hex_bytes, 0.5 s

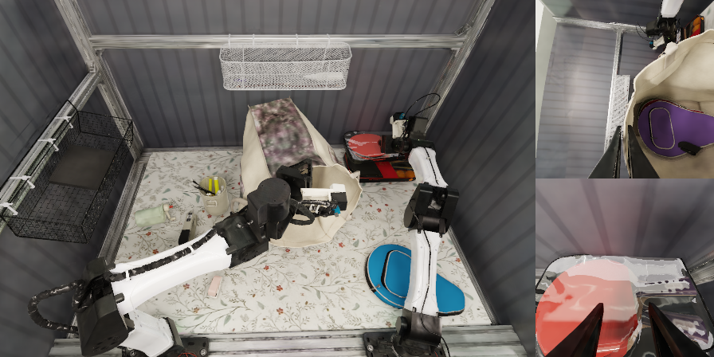R 474 773 835, -5 61 79, 100 1 6, 59. L 90 481 444, 47 0 88, 11 99 -5, 7. Camera 865, 0 77 64, 100 0 0

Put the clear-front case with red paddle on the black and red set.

7908038557FA7FF7F75E8800800800800800800FFF
